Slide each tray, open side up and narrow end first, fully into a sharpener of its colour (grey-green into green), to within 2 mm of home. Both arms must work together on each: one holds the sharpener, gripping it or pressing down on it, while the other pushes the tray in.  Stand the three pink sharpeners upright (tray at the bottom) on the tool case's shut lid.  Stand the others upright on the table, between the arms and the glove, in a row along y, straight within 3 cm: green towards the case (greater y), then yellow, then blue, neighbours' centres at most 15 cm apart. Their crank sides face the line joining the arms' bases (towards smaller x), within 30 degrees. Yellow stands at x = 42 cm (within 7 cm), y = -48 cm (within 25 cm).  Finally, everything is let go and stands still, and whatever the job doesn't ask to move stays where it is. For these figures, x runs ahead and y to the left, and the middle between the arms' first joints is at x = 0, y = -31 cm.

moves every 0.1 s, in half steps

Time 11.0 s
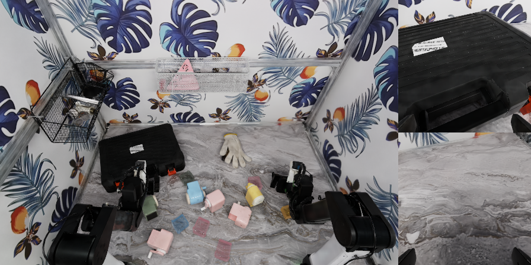C547 R594707374508546589598511485093 L442697372498537593600508499092

R500468500
R500438500
R477426485496490498500
R453430474492482496500
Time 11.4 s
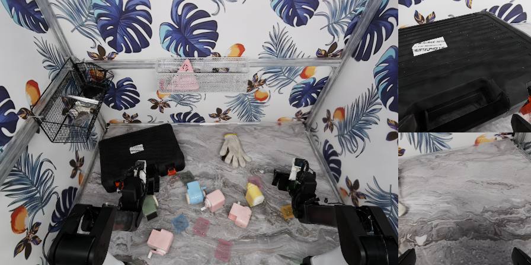C547 R593698373508545589598511486093 L442697372498537593600508499092

R446466463484478493500
R436496453476474491485
R434506447474474491485
R436500451478474491491
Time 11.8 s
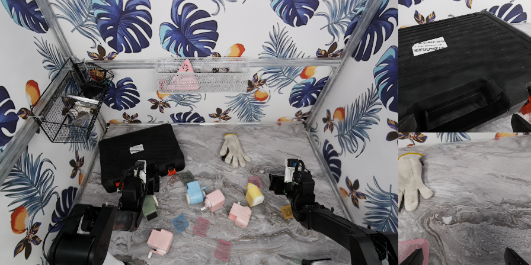C547 R583696365498552585600507499079 L442697372498537593600508499092

R436492449480472491486
R434490449481472489487
R438488453482474491493
R436484451482474491500
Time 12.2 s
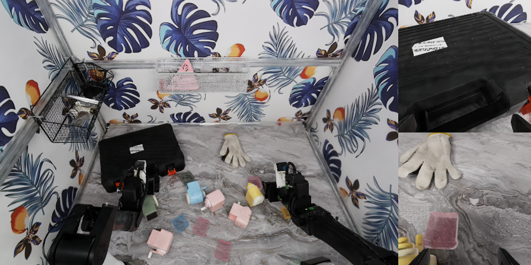C547 R572695357487560579599504514066 L442697372498537593600508499092

R442486451483476489500
R444486453483476489500
R465488468488484491500
R475488473490488492500
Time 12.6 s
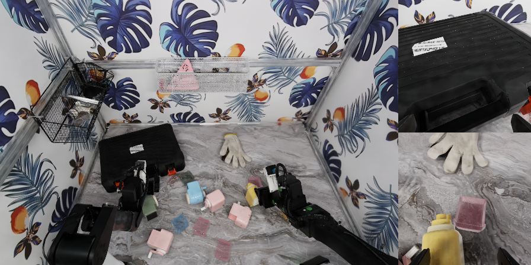C547 R563695351479567572597502526065 L442697372498537593600508499092

R479488477492490494500
R475480479496490494500
R477476485498492496500
R483476489500494496500
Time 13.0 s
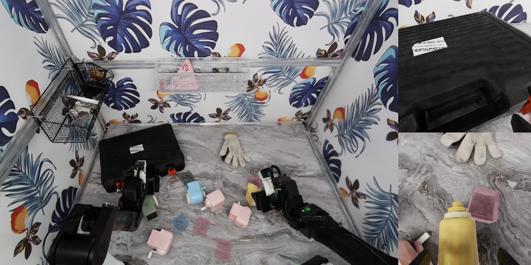C547 R559695347477571567595501532065 L442697372498537593600508499092

R486476491500496498500
R486478493500496498500
R486476493500496498500
R484476495502496498500
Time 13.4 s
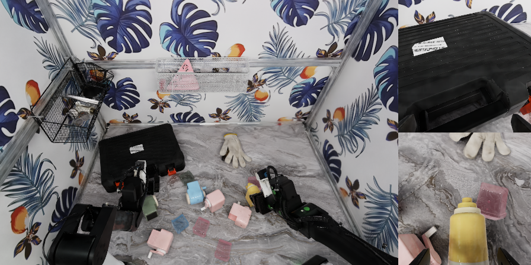C547 R557695344476573564593500536065 L442697372498537593600508499092

R488476497
R494478500
R498478504
R500476506
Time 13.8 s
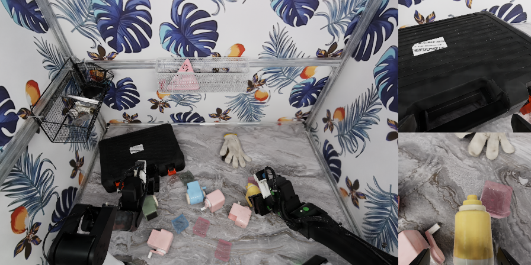C547 R556695343476574563593499537065 L442697372498537593600508499092

R498476508
R498474508504502504500
R498478506
R500486504
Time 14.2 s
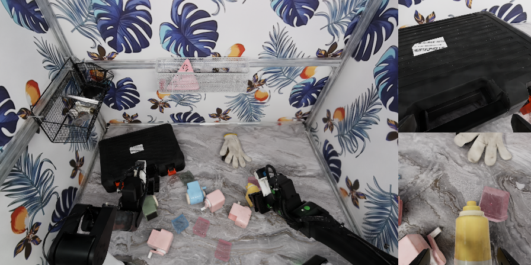C547 R556692344475572565593500536065 L442697372498537593600508499092

hold
hold
hold
hold
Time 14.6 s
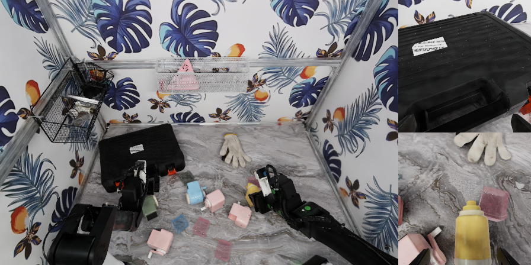C547 R556692344475572565593500536065 L442697372498537593600508499092

hold
R506528504500496500500
R514550507502492500500
R514554507502492498500
R502560508500492498500
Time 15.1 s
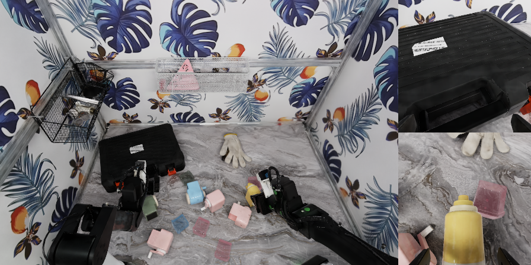C547 R559697345475573564593500536065 L442697372498537593600508499092

R487544517502492498500
R487540521504494500500
R489538517504494500500
R491532514504496500500
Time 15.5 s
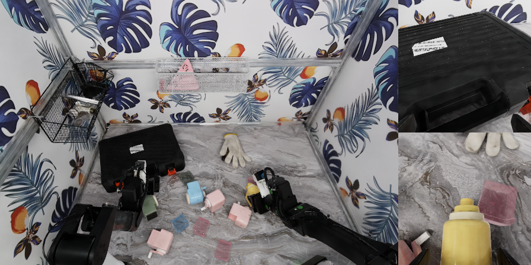C547 R557703348474573563593500537065 L442697372498537593600508499092

R493528512
R496526510
R498528506
R500530504
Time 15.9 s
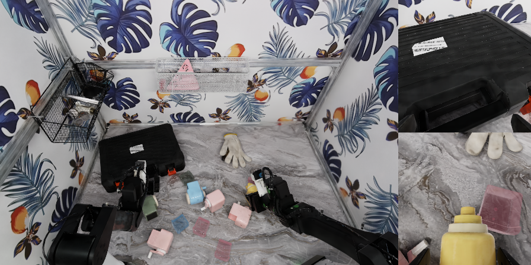C547 R556705350474572564593501538065 L442697372498537593600508499092

R500530502
R502526500
R502522496
R504518494
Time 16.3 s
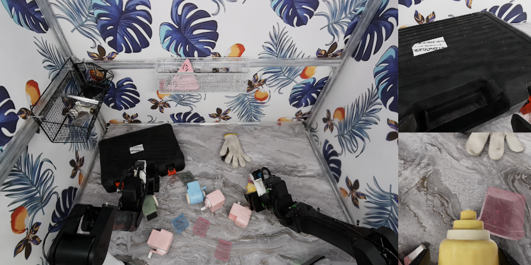C547 R555706351473571565593501538065 L442697372498537593600508499092

R504518492
R504520490
R504520490
R504518492
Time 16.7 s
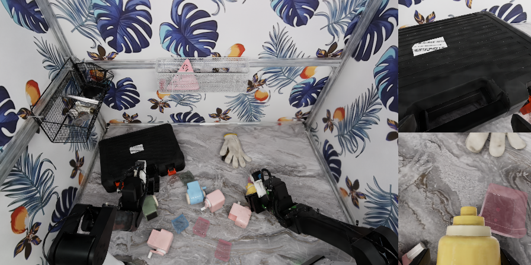C547 R555707350473572564592500538065 L442697372498537593600508499092

R502510496
hold
hold
hold
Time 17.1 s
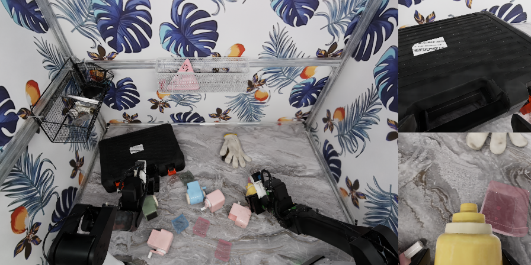C547 R556708350473572564592500539065 L442697372498537593600508499092

hold
hold
R500500500500500500460
R500500500500500500460
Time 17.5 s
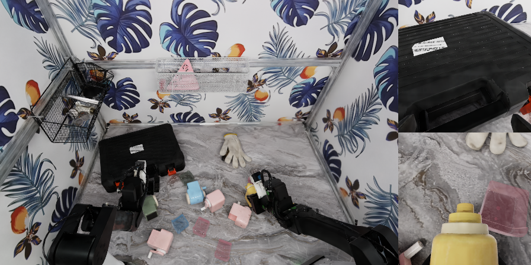C547 R556708350473572564592500539047 L442697372498537593600508499092

R500500500500500500460
R500500500500500500460
R500500500500500500460
hold
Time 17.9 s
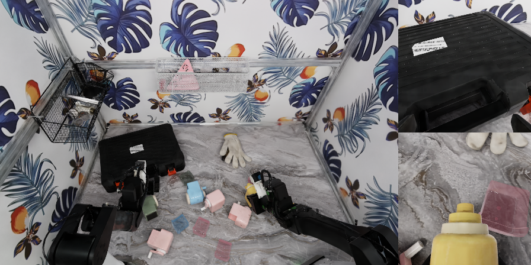C547 R556708350473572564592500539047 L442697372498537593600508499092

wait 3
R500468500
R500434500
R479420513500486500490
R456414532504474502490
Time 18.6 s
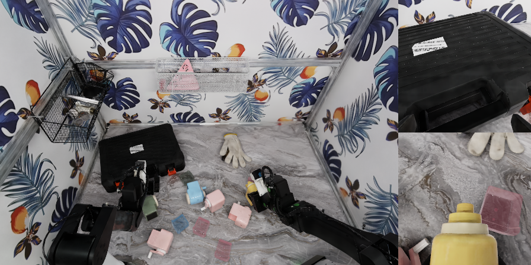C547 R554701351472572563591500541047 L442697372498537593600508499092

R438444543502462502490
R430478541500454500490
R424498540498448498490
R418494542502446500490
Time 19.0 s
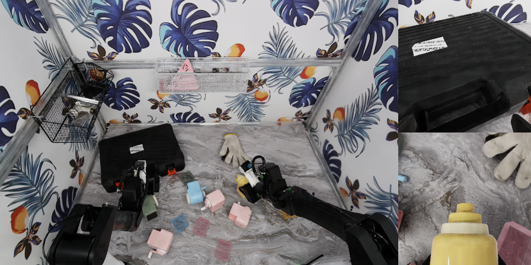C547 R545701357460575553581500559047 L442697372498537593600508499092

R414480550506444504490
R411474552508444506490
R412476550508442506490
R414482544506442506490
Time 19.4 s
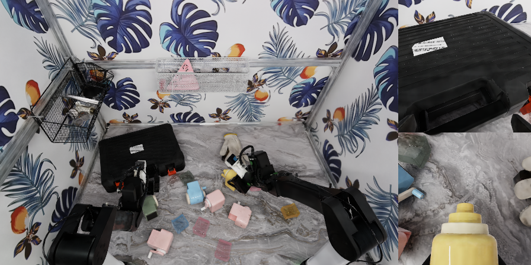C547 R533701366447574542563500578047 L442697372498537593600508499092

R414486538504442506490
R414488536502442506490
R416492532502442504490
R423494526500444504490
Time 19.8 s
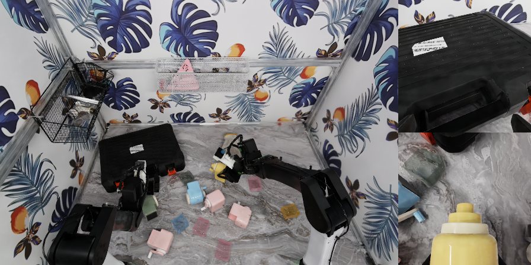C547 R522701376438573529542499591047 L442697372498537593600508499092

R439496509498456504490
R458510492496468504490
R473520481496478504490
R479522483496484504490
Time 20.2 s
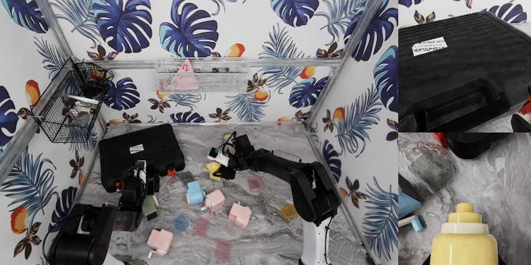C547 R518705377435573520529499596047 L442697372498537593600508499092

R481522489496488504490
R480518491498490506490
R480512493500492506490
R482508493500494506490
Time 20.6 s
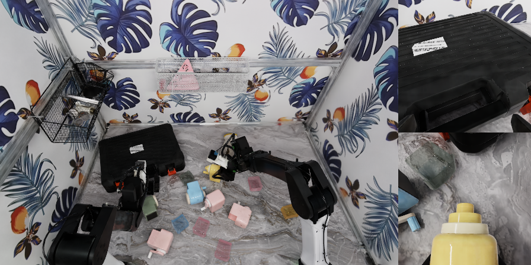C547 R517708377435573519527500596047 L442697372498537593600508499092

R484510491498494506490
R484512489498494504490
R485512487496494504490
R487510485496494504507
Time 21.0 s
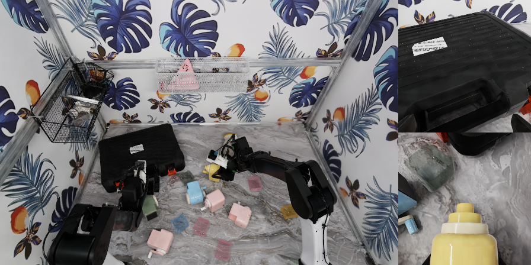C547 R517708378434572520527498596047 L442697372498537593600508499092

R489510485494494502500
R489506485494496502514
R489504485494496502507
R491502486494496502520
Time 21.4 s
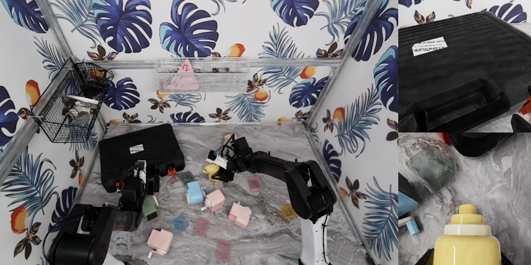C547 R516708377433572519526498596057 L442697372498537593600508499092

R493500488494496502515
R494500490494496502510
R494500490494498502500
R494500490
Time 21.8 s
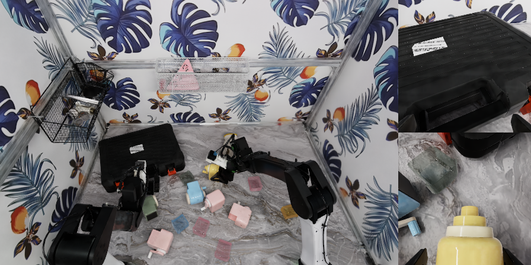C547 R516708377433571519526499597071 L442697372498537593600508499092

R494500490
R494500490
R496502492
R496500494
R498500496
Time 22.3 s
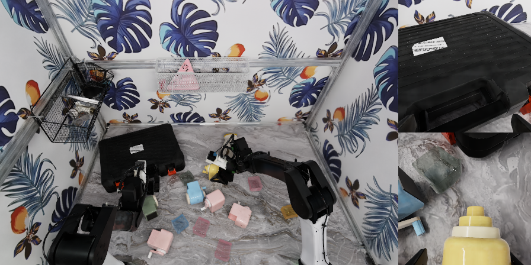C547 R516708376432572517525501597071 L442697372498537593600508499092

hold
hold
R498498504
R498498504
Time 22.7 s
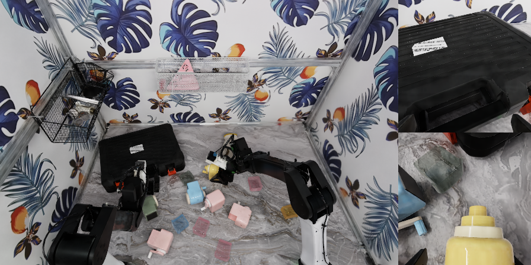C547 R516708376432572516525502597071 L442697372498537593600508499092

R498498504
hold
hold
R520470497 L502466500
R538440492 L504432500500502500500
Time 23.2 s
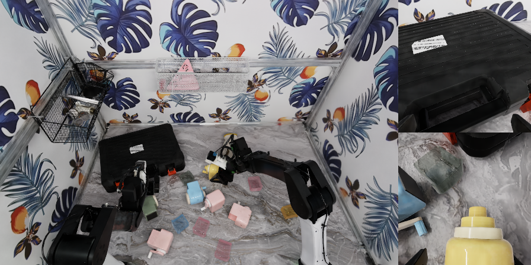C547 R516708375433572515525503597071 L442696371498538592600508499092

R561432479502506500500 L518428505500514502500
R577422472506514500500 L529442511500524504500
R582428464508518500500 L540486506490532506500
R582460454506524500500 L542514500484534507500
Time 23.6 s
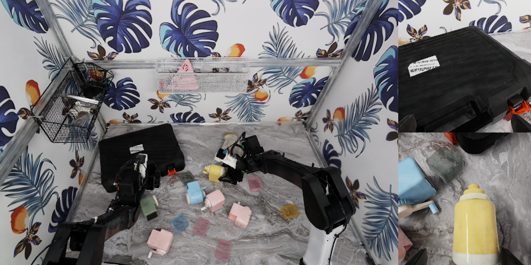C547 R525699371433572520531502595071 L447688372507538592599509489092

R582486452504530498500 L542508502490536508500
R586500452502536498500 L542498508494536508500
R586494464508540498505 L544496510496538508495
R585486472512542499505 L544498510496538508495
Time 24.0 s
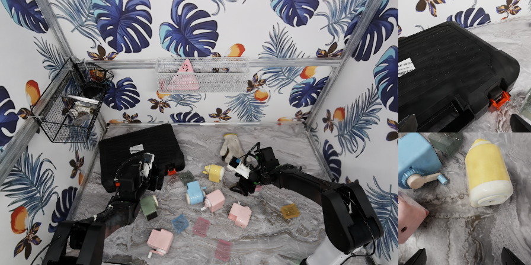C547 R538701360438573527545506589074 L453689373522542588595510471089

R587486472514542499500 L544500508494538506500
R587488472512542497500 L544500508494538506495
R590492470510542496500 L544500508496538506495
R588494468510540496500 L546500506496538506500
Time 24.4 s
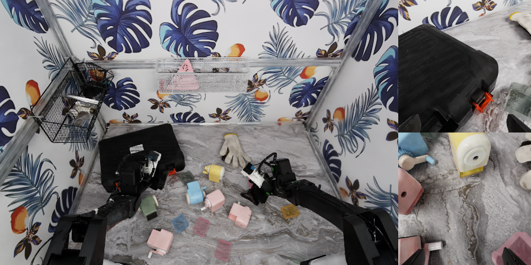C547 R548700354443573538559504581075 L459689374534545582590511457084

R590498464510540496507 L544502504494538508494
R588500462508540496507 L544500504494540508494
R588502462508540496500 L546500504496540506500
R588504460506540496500 L546504502494540506495
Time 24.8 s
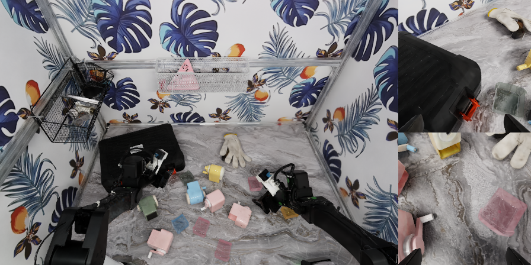C547 R561700347452572550573502568081 L465689375547548574580512442078

R590510452504540496500 L546508500494540506495
R589514448500540496500 L548506500494540506500
R587518444498538494500 L550502498494542506494
R585520442496538494500 L548504496494542506494
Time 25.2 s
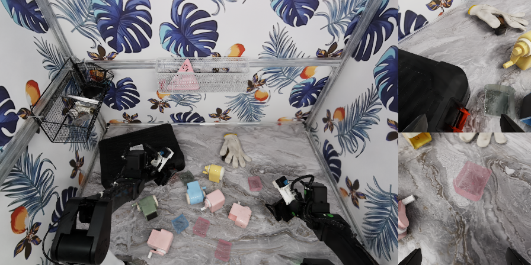C547 R575700340464570562587500550081 L471690377558552562567512427069

R585524440496538496500 L550504494494542504500
R583526438494536496500 L548508492492542504500
R579528436494532496500 L549508490490542504500
R571528435494528498500 L549506490492542504500
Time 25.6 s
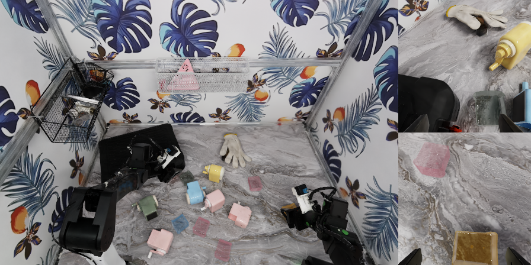C547 R590700332481570569596499528081 L477691378567555550553511416068

R540526450496516498500 L555506489490546506494
R512522467 L561510489488552505494
R491518482496492498500 L565512487486556505500
R493516488498494498500 L565514481486558505500
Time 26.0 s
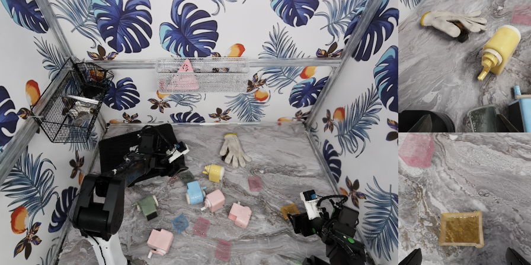C547 R594701328485571569597499522081 L486691381574559532532511406062

R496514492 L563516475484558507500
R498512492 L561516471482558507500
R500510494 L542512468484544503500
R500504498 L534514464482540503500
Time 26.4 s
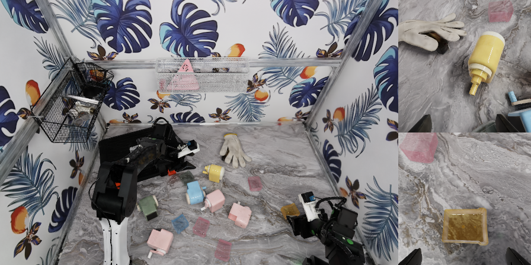C547 R593703327484571568597499524081 L495692383576563514509510401062

L530512461480538503500
L535508474482536501500
L523508471484528499500
L522508463482524499500
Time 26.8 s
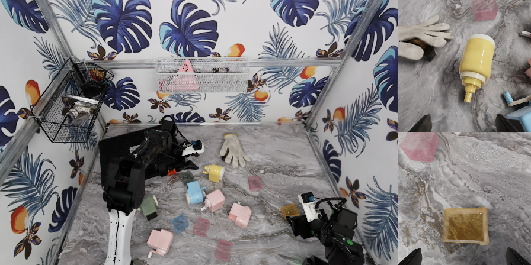C547 R593703327484571568597499525081 L499693382575566499493506400062

L518504467484522499500
L519502477486522497500
L521502477484522497500
L521504475482520497500
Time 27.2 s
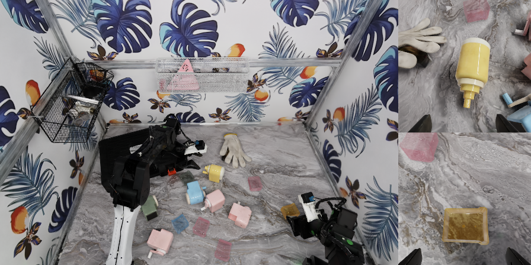C547 R593703327484571568597499525082 L502693383574567492484506402062

L521506473482520499500
L516504469482516497500
L509502470484510497500
L503502470484506497500
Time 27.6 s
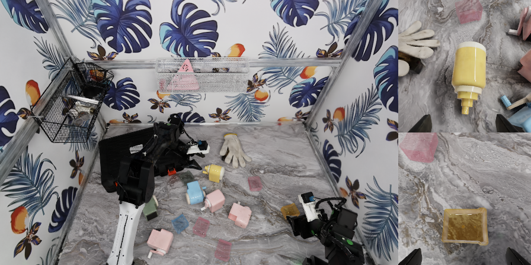C547 R593703327484571569597498525082 L504694382572568486478504403062

L503500476486504495500
L503498480488504495500
L503498482488504495500
L503500484488502495500
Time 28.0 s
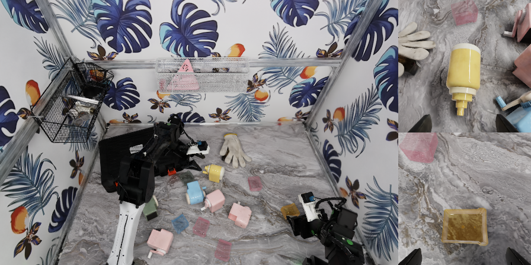C547 R593703327484571569597498525082 L504694381573566483476501403062

L502502490492500498500
L500500492
L500502496
hold
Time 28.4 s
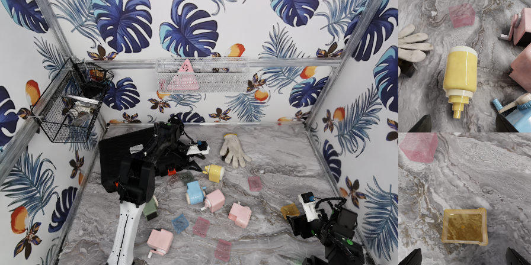C547 R593703327484571569597498525082 L505694380574565482476500403062

hold
hold
hold
hold
